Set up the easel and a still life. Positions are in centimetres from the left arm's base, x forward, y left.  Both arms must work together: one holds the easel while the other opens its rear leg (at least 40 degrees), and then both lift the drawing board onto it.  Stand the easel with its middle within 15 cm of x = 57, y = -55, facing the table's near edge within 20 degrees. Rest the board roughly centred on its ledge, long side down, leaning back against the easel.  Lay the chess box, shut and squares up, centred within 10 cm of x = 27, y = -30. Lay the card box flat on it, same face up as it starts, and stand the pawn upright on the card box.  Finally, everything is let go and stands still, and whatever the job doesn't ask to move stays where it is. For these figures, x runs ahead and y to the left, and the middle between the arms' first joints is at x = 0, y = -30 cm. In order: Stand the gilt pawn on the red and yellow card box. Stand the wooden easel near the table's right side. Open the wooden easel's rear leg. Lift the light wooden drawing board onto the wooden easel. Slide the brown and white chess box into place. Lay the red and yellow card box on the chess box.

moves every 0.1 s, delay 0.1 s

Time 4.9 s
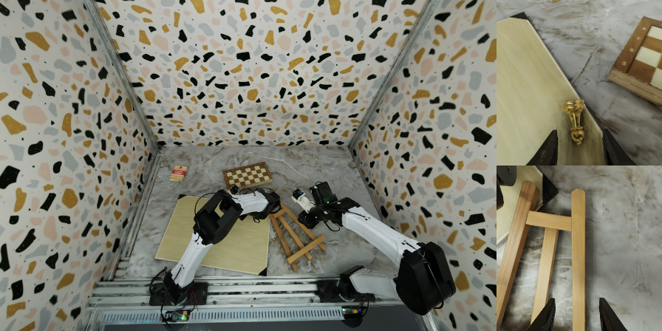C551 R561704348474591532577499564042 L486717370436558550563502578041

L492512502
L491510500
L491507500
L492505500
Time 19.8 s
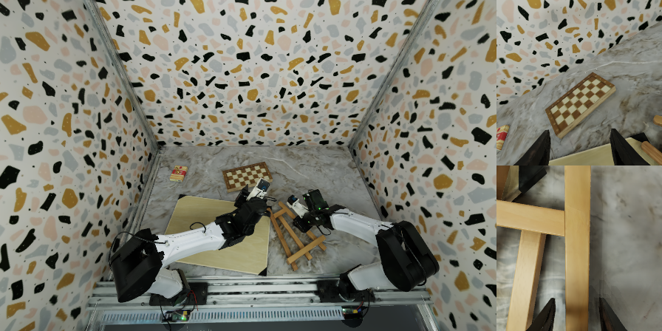C551 R559720351474591532576499565042 L508671362515530594590536474055

R500500500500499501465
R500500500500500500483
R500500500500500500490
R499500500500499501490
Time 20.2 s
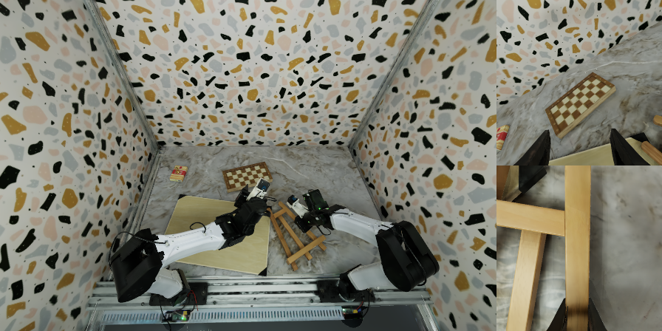C551 R559720351474591532576499565018 L508671362515530594590536474055

R500500500500500501490
R501485497
R502470494
R504458492
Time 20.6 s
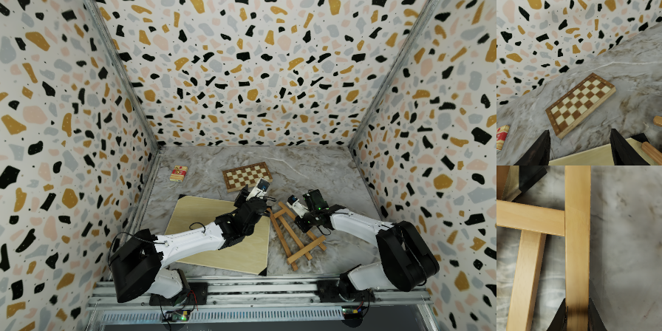C551 R559720349475592530576499565018 L508670362515529594590536474055

R501448506502503503490
R499445519502507505490
R499453521500509506490
R499458525499513507490
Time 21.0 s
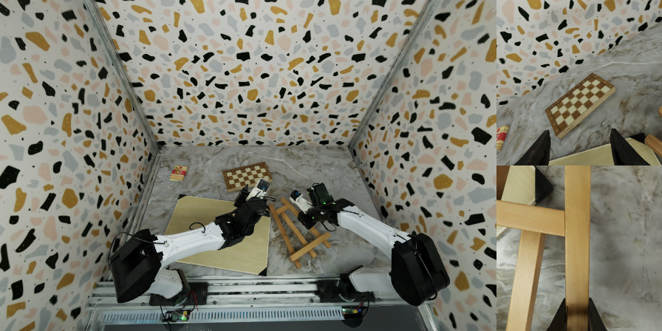C551 R560705353475591533578499562018 L508671361516529594590536474055

R498463527497515508490
R497466529496515509490
R497462533498516510490
R496460534498517511490
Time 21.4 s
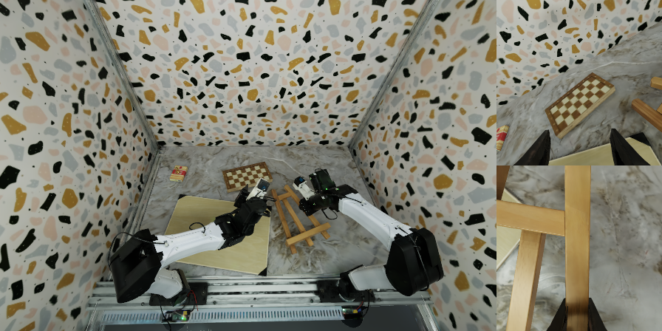C551 R561697361476591533586504550018 L508671361516530594590536474055

R496461532499516511490
R496460533499516511490
R496460533498517511490
R496461532498516511490
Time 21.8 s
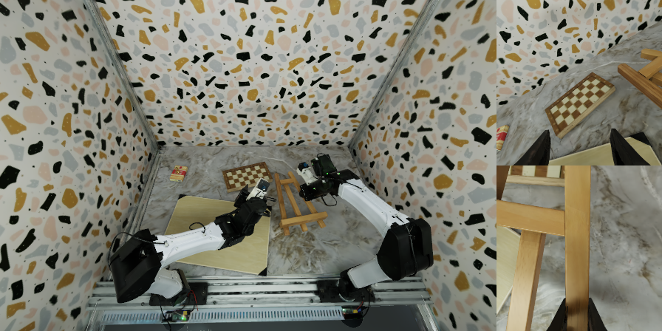C551 R561688371476590535593511536018 L508671361516530594590536474055

R496460533499517512490
R497460532498517512490
R497461531498517511490
R497455537498519512490 L519489498
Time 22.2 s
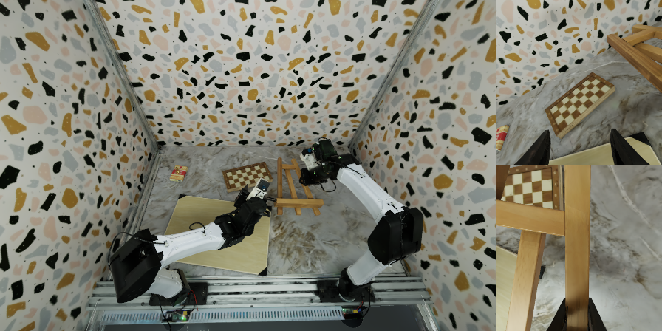C551 R561679383475589537596518521018 L508671361516530594590536474055

R497452539498521513490 L537477495
R498448544498523514490 L553465495
R499447544497524514490 L555463496501497500500
R500463526497518511490 L538475498500495502500
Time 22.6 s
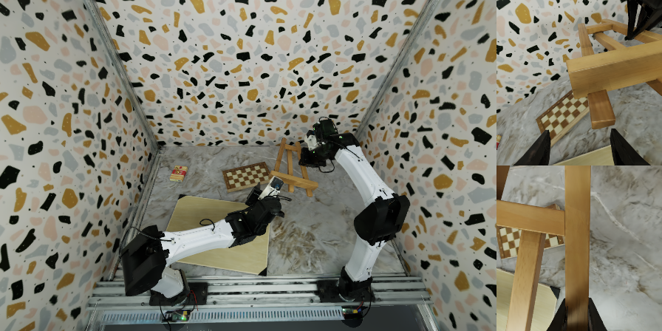C551 R560666399475587542596527501018 L525660359521528594589534470055

R500479507496511508490 L523488500499494504500
R501493489495506505490 L511497501499494504500
R499491493498503504490 L508498503499495504500
R498488500502502504490 L508497502500496503500
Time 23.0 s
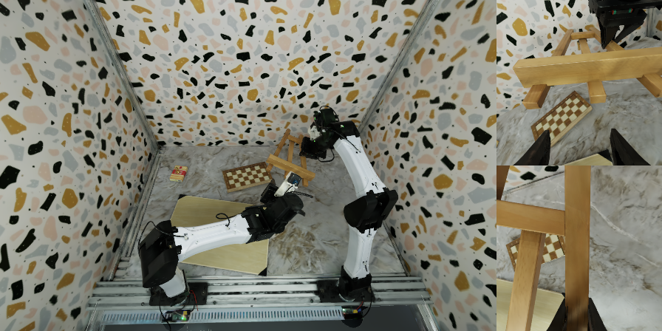C551 R561664400476589539595530491018 L532656358519529594589535471055

R497486502503502504490 L508496502500496502500
R497486503504501504490 L508496502501496501500
R498488503504500503490 L508496503501497501500
R499492502503500502490 L508496503501497501500
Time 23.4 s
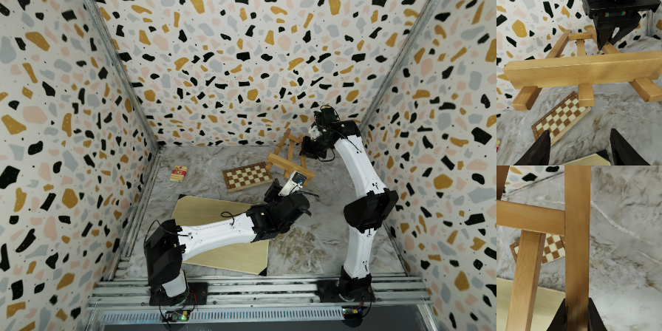C551 R560662400474588539594532490018 L535655357518530594589536472055

R500493503 L507496503500497501500
R500494503 L506497503501497500500
R500494502 L503499503501497500500
R500495501 L502501503501497501500
